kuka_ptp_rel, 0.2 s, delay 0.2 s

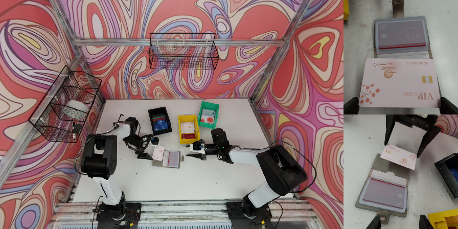R joints 26 92 35 19 -51 -51, 264 -32 95, 12 92 -37, 95 0 32, 43. L joints -7 104 63 -53 42 96, 283 161 61, -11 -66 -74, -98 17 -1, 85. Camera -130 61 878, 64 -1 -77, -1 -100 0

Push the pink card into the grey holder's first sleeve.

R: PTP_REL {A1 1.04, A2 1.02, A3 0.22, A4 0.63, A5 1.02, A6 3.12}
R: GRIP(44.0)
L: PTP_REL {A1 0.01, A2 -0.43, A3 -0.50, A4 0.64, A5 -0.02, A6 -0.20}
L: GRIP(78.9)
